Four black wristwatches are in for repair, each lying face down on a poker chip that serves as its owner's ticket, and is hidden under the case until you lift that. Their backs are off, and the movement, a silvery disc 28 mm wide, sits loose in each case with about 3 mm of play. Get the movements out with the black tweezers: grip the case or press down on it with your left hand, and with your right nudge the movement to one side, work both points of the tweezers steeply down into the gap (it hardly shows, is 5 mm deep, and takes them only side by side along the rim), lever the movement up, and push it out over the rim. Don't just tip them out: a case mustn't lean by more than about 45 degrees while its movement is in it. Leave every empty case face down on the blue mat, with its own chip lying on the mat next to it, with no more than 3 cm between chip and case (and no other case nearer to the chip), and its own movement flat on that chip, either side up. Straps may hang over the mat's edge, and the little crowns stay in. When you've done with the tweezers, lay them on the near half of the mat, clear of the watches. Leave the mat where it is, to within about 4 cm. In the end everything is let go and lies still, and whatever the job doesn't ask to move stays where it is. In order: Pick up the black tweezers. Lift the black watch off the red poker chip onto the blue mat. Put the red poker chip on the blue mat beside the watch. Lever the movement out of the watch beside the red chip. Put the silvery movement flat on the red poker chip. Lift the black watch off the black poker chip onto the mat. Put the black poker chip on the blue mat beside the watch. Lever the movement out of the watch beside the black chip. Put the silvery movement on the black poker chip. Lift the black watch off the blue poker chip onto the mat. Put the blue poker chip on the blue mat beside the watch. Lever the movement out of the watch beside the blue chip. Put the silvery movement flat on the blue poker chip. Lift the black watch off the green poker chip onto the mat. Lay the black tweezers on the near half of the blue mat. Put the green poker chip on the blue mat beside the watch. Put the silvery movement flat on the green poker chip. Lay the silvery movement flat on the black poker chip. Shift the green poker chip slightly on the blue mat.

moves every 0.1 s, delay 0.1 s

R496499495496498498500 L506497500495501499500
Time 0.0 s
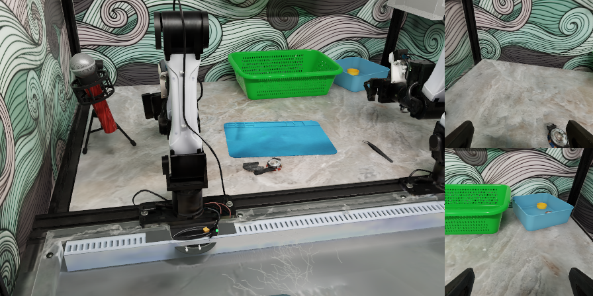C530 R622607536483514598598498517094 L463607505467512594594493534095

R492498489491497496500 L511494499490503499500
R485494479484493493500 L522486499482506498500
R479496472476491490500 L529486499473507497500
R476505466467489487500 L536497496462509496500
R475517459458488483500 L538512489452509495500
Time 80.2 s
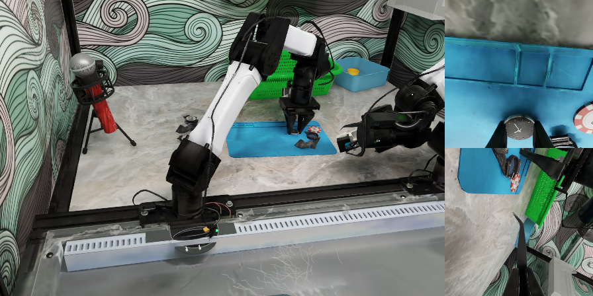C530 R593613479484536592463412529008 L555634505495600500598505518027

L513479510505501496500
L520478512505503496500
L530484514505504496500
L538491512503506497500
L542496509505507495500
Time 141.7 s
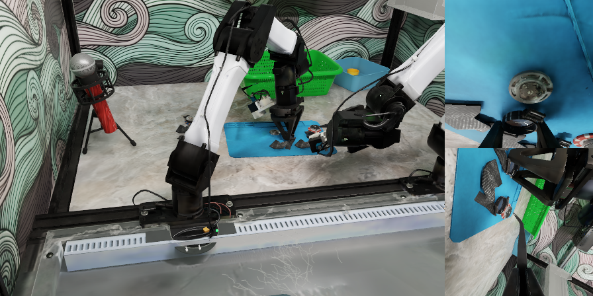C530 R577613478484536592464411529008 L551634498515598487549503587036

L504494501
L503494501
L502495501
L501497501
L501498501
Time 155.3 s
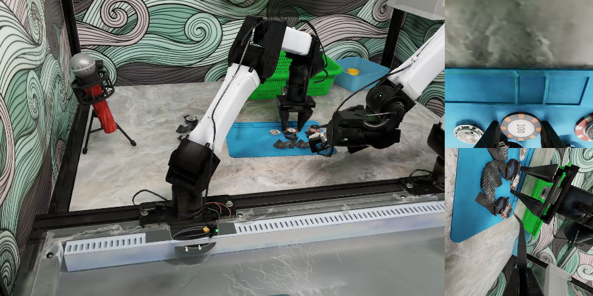C530 R577613478484537592463412529008 L553635509496600498599504510049

L504499501
L503499501
L503499501
L503499501
L503494501
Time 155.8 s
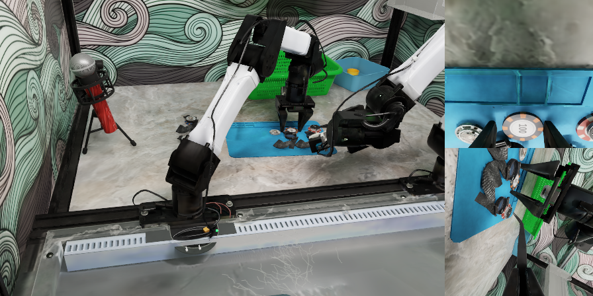C530 R577613478484537592463412529008 L553635509497600498599503510048

L503489501
L501484501
L498478500
L494471500501496502500
L490467498500492503500
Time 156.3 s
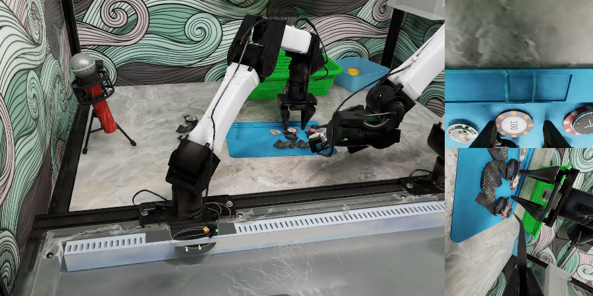C530 R577613478484537592463412529008 L556633510502600499599498510048

L474471491499483503500
L461472486499475503500
L452478483500472503500
L451483489502472502500
L467488498503479502500
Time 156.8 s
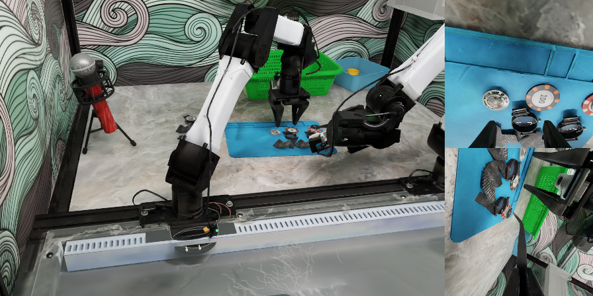C530 R577613478484537592463412529008 L545627504500600496595501532048

L483491502503487502500
L493492505503493502500
L494492503502496502500
L493492500501497503500
L492492500501497503500
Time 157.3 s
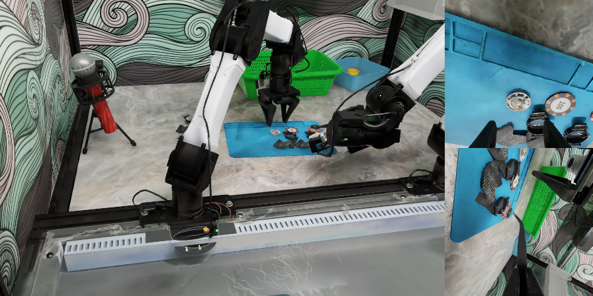C530 R577613478484537592463412529008 L542627505502600498591499541048

L492492499501498503500
L493493499
L495494499
L497497499
L498500499
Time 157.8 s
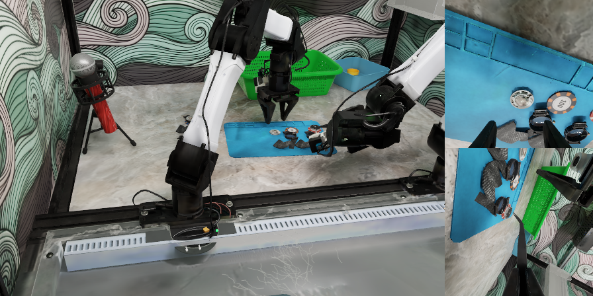C530 R577613478484537592463412529008 L541625505500600499590501543048

hold
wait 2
L502507501
L504514502
L504523503
L504532503
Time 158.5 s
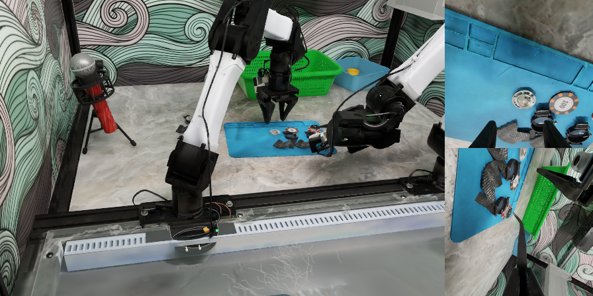C530 R577613478484537592463412529008 L540626505499600500590501543048

L503534502
L504534502
L503529502
L503524501
L502520500
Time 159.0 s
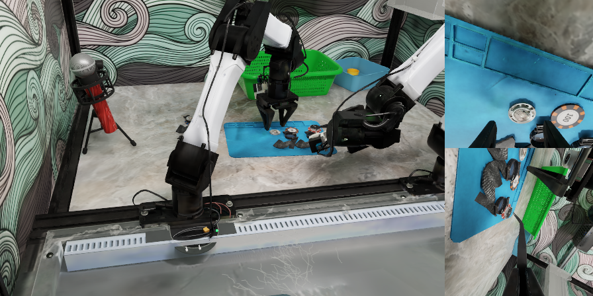C530 R577613478484537592463412529008 L541631506500600501590499543048

L501519499
L501519499497500501500
L501519498497500501500
L500517497497500501500
L501510498
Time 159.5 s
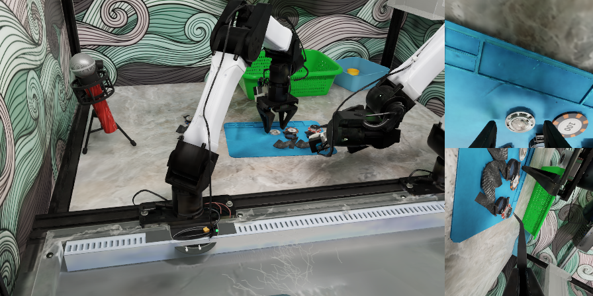C530 R577613478484537592463412529008 L541635505499600499590501543048

L502503500
L502501500
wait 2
L501501500499500500495
L501501499499500500495
L501500500500500500492
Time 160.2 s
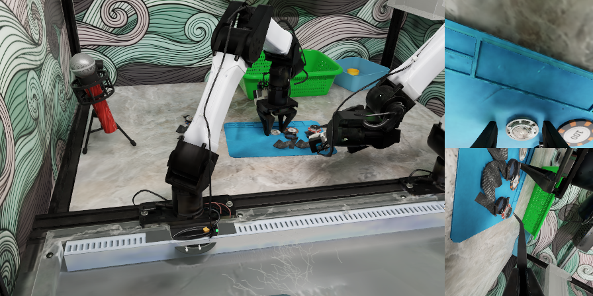C530 R577613478484537592463412529008 L541636505500600499590501543044

L500500500499500500492
L499500499499500500492
L499500499499500501492
L499500499499500501492
L499500499499500500492
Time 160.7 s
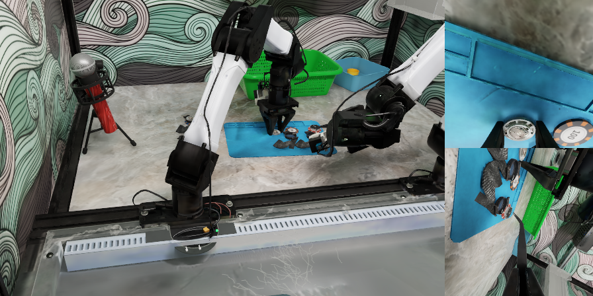C530 R577613478484537592463412529008 L542636506500600499590500543029

L498500498499500500492
L498500498499500501492
L498500498499500501492
L498500498499500501495
L498500498499500501506
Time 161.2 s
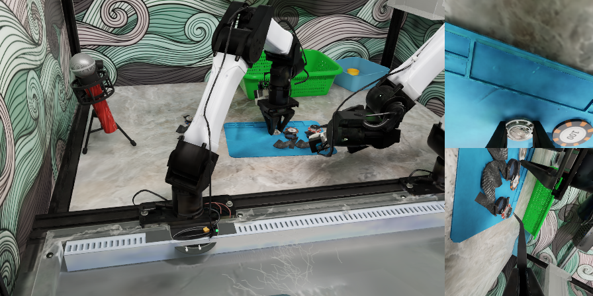C530 R577613478484537592463412529008 L542636506500600499590500543027

L498500498
L498500498
L498500498
L498500498
L498500498
L498500498
L498500498
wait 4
L499496499
L499492499
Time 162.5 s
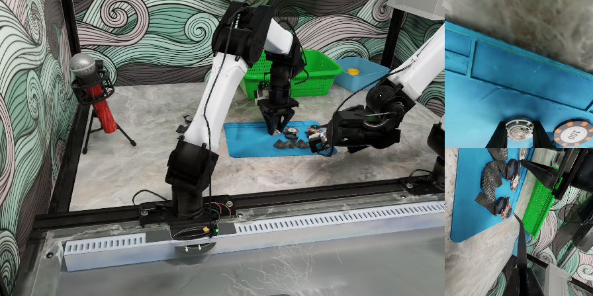C530 R577613478484537592463412529008 L541635505499600499590501543027

L500489500
L502485505
L505482510505500497500
L507480512506500496500
L512479514506504496500
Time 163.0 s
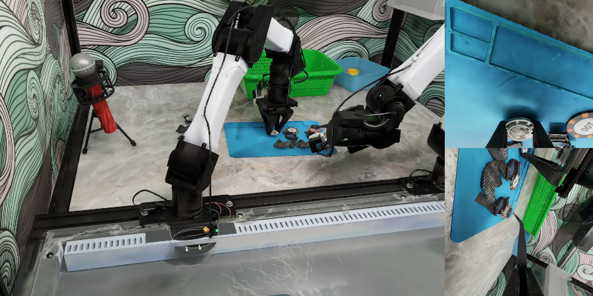C530 R577613478484537592463412529008 L539634502496600493590507543027

L518477516507508496500
L530481520507517495500
L538490518505525496500
L540497516504528497500
L537498514503527497500
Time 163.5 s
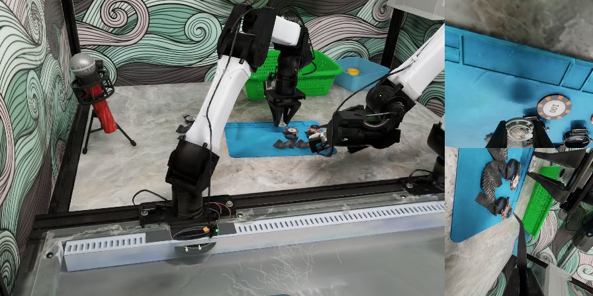C530 R577613478484537592463412529008 L549630507497600496596504526027

L524495511504519497500
L514492510504512497500
L507491508504506497500
L507491510505504496500
L508492511506502496500
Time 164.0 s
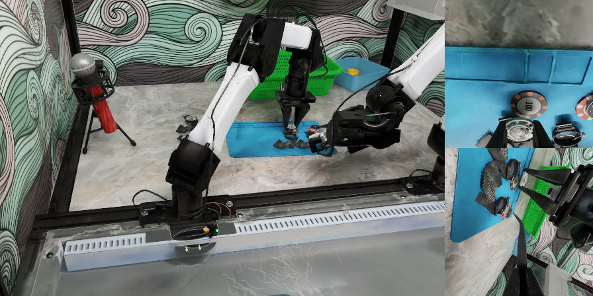C530 R577613478484537592463412529008 L552631506495600494599505511027

L508493511506502495500
L508493511506501496500
L507493510505501496500
L506493507504500497500
L504493506503500498500
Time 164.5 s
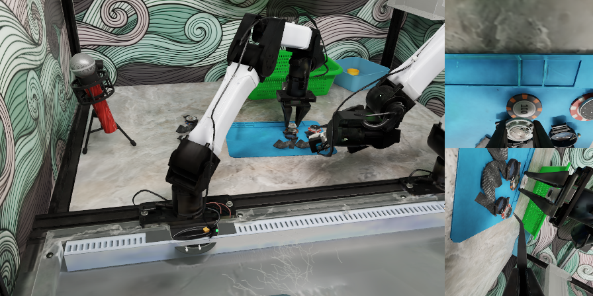C530 R577613478484537592463412529008 L554631508498600497600503510027

L503494504502500498500
L501494502
L500497500
L500497499
L500497499
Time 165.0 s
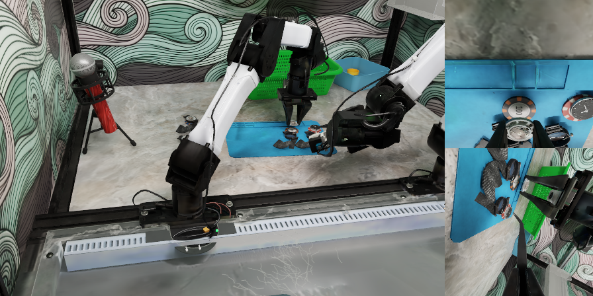C530 R577613478484537592463412529008 L554630510499600498600501509027

L500497499
L500497499
L500497499
L500497499
L500498499
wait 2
L499501498
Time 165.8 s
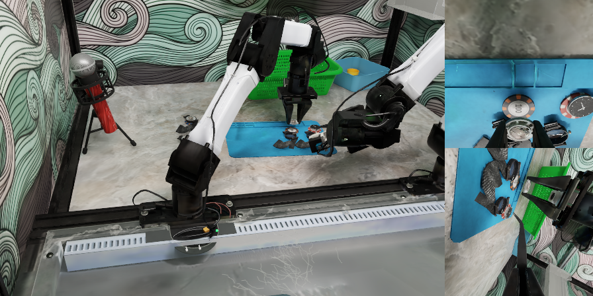C530 R577613478484537592463412529008 L555629510500600499600500509027

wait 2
L499501498
L499501498
L499502499
L498508497
L497514496
L498517498
L502517503
L505510506503500498500
L505506506503500498500
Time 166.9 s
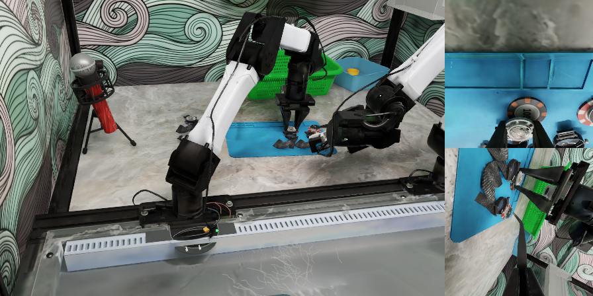C530 R577613478484537592463412529008 L553634507498600497600502509027

L504503505
L503503504
L503503504502500500514
L503503504502500500512
L502503504501500500507
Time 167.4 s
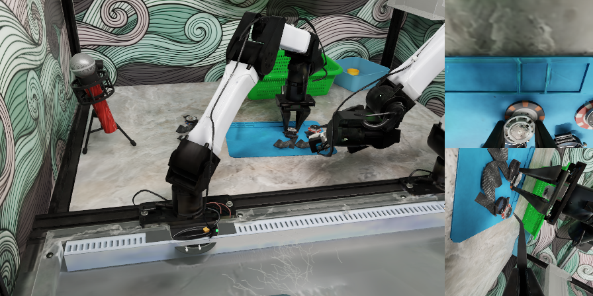C530 R577613478484537592463412529008 L554634508499600498600501509039

L501503502
L500503501
L500503501
L500497501
L500492501
L499486501
L497484498
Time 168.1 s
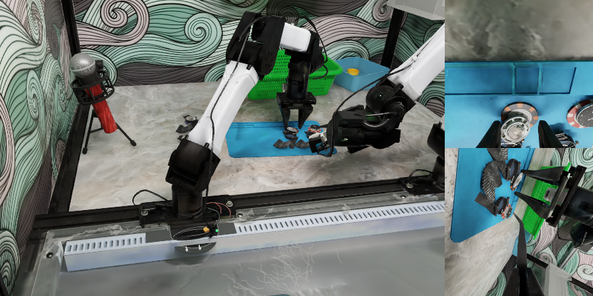C530 R577613478484537592463412529008 L555631510501600500600499509039

L488480497497493501500
L480474498496488501500
L460473501495478499513
L442471507495469497513
L425478509494462495508
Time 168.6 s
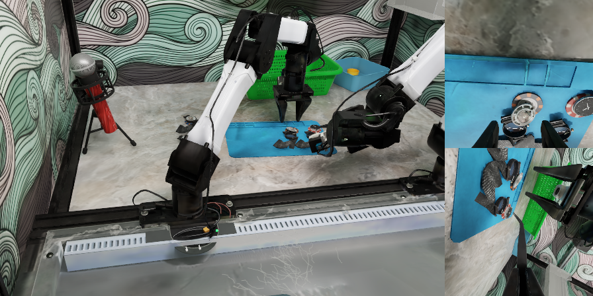C530 R577613478484537592463412529008 L547625511501600498597500524051

L419487508493460495500
L421497506493460494500
L426502508494461494500
L428501510495462493500
L428499512496462493500
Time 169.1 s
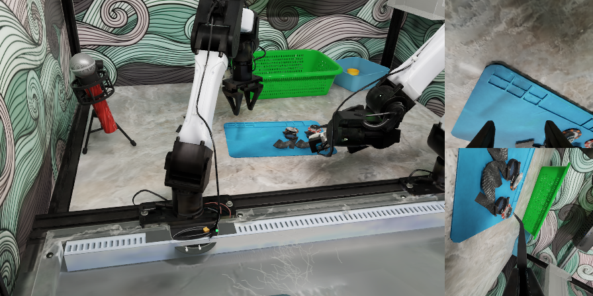C530 R577613478484537592463412529008 L512624516508599492572500570052

L428498511496462493500
L429500509495462493500
L441501508495467494500
L451503507494472494500
L475508500493482495500
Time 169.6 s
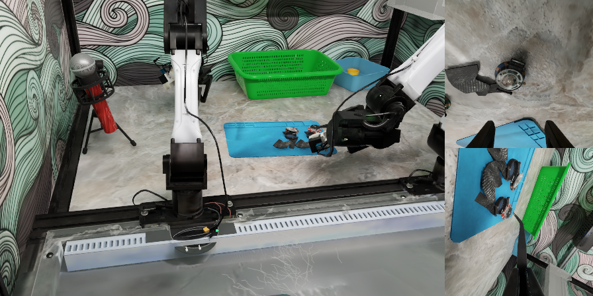C530 R577613478484537592463412529008 L481622524516599498532496595052

L493509494492491496500
L505508491493496496500
L506506493494498497500
L506506494495498497500
L505506494495499497500
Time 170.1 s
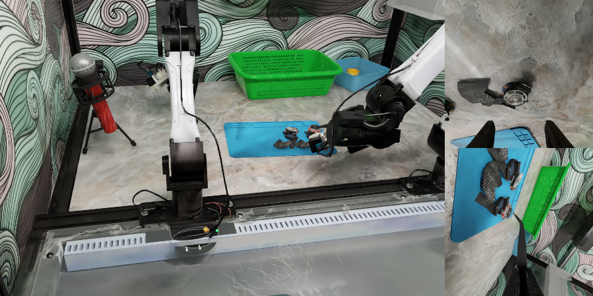C530 R577613478484537592463412529008 L478622524518598497525499597052

L505506495496499498500
L503504496497500499500
L502502498
hold
hold
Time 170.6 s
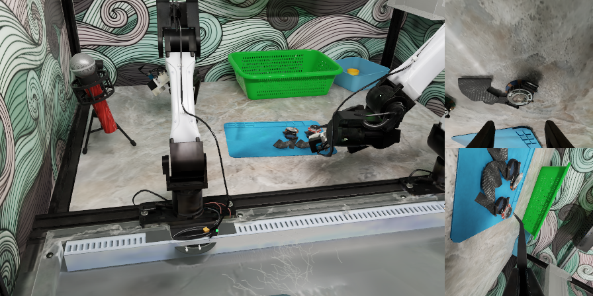C530 R577613478484537592463412529008 L480624522520598493524502597052

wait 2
L500509500500498500500
L500519500500496500500
L500524499500496500500
L500525500501497500500
L500518504
L499513505503499500500
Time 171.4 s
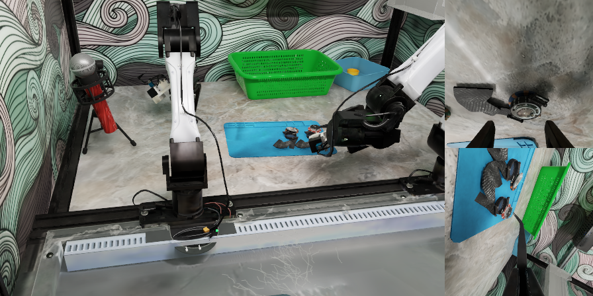C530 R577613478484537592463412529008 L480630521520598492521504598052

L499511504
L500511502
L500510501
L500508500
L500507500
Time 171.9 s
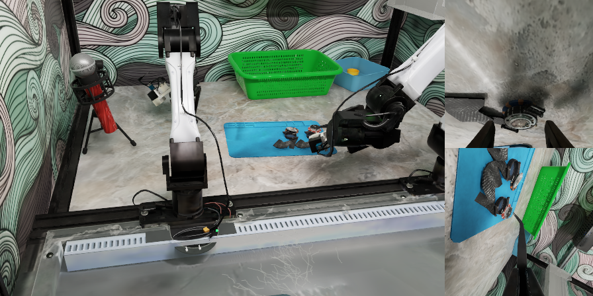C530 R577613478484537592463412529008 L480632522520598494520502598052

L500506499
L500505499
L500505499
L500505499
L499503500
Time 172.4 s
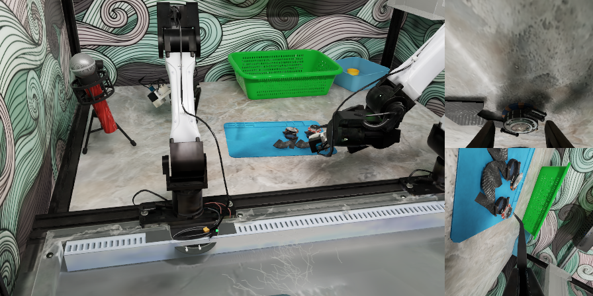C530 R577613478484537592463412529008 L480633522520598494520502598052

hold
hold
hold
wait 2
L500500499500500500495
L500500499500500500495
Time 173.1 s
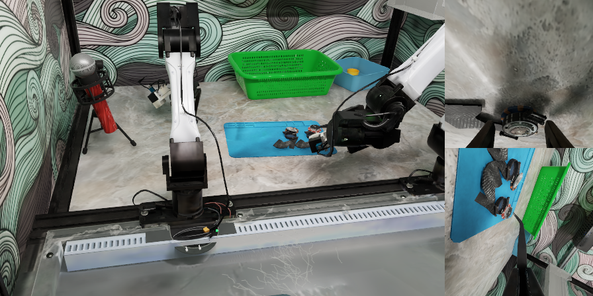C530 R577613478484537592463412529008 L480634522520598494520501598050

L500499500500500500492
L500498501500500500492
L500498501500500500492
L500498501500500500492
L500498501500500500492
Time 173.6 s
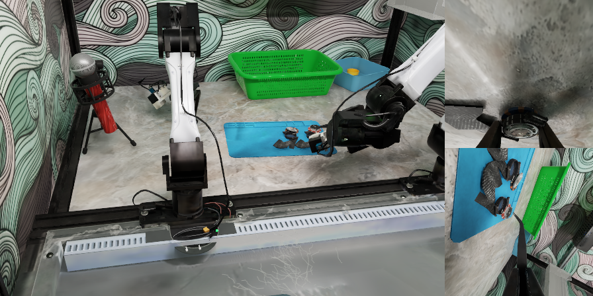C530 R577613478484537592463412529008 L480634521520598494520502598036

L500498501500500500492
L499498501500500500495
L500498501500500500495
L500498500500500500506
hold
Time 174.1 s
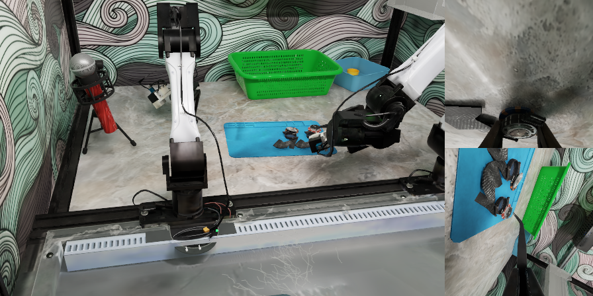C530 R577613478484537592463412529008 L480634522520598494520502598036

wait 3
L500497500
L500495500
L500488500
L500483501
L501475500501501500500
L503470498501502500500
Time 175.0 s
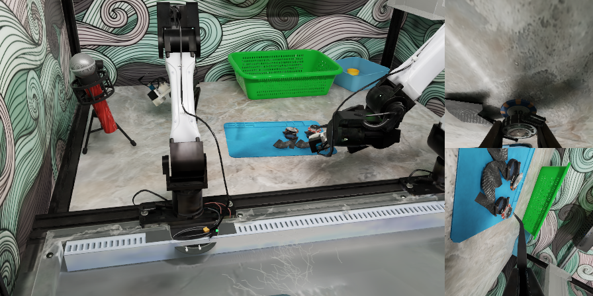C530 R577613478484537592463412529008 L480630522520598494520502598036

L513459492500508500500
L523448488500514500500
L545452480501521500500
L561461472501524500500
L570474464501525500500
